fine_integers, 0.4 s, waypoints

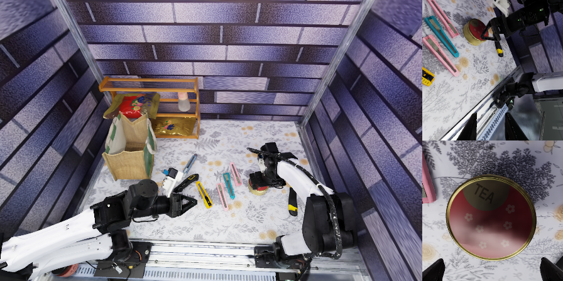R 265 -261 79, 12 2 -99, 16 -99 0, 93. L 123 35 222, 30 -84 -46, -40 -55 73, 28. Camera -115 -42 849, 63 3 -77, 3 -100 0
26473,-26092,7949,-31189,-2526,-1850,9291,12305,3497,22242,20834,-2709,5767,2784

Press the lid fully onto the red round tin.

26494,-26088,8488,-31094,-2563,-2045,9380,12264,3503,22198,20884,-2697,5786,2824
